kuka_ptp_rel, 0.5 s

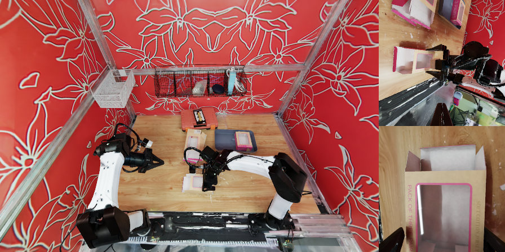R joints 50 100 63 -40 -18 -30, 190 -2 55, -10 39 -91, 98 -12 -16, 93. L joints 9 72 70 -87 55 -3, 208 197 251, 14 -81 -57, 12 -55 82, 0. Camera -135 55 868, 67 1 -74, -3 -100 -4

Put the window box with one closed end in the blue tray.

R: PTP_REL {A1 0.13, A2 -0.09, A3 -0.14, A4 0.01, A5 0.19, A6 0.27}
